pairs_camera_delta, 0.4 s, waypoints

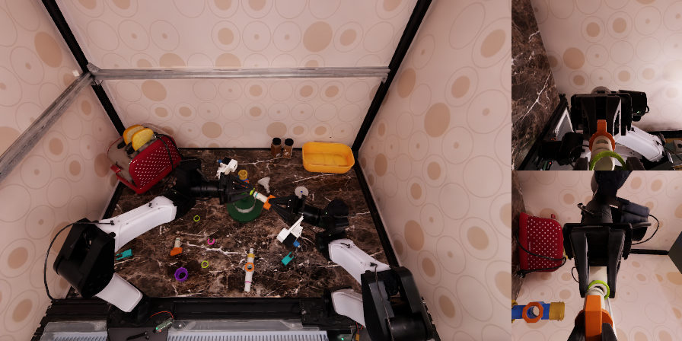R 52 99 718, -95 -29 8, 9 -55 -83, 9. L -23 61 731, 100 5 9, 10 -53 -84, 24. Camera 878, 1 -64 -77

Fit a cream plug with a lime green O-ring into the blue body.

R: position x=+0 y=+0 z=+0 rotation rx=+0.0 ry=+0.2 rz=+0.1 grip=-9 | L: position x=+2 y=+3 z=+2 rotation rx=+0.1 ry=-0.3 rz=-0.3 grip=-4
